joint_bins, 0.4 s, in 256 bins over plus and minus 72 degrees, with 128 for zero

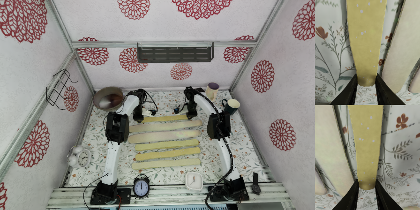R joints 14 148 136 -79 -1 -78, 483 -173 23, 2 1 -100, 100 6 2, 35. L joints -14 142 124 -72 -1 72, 463 182 22, 1 1 -100, -100 -4 -1, 35. Camera -119 70 892, 63 -2 -77, -3 -100 0

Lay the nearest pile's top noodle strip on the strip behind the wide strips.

128 131 134 124 128 128 123 128 128 129 128 128 128 122
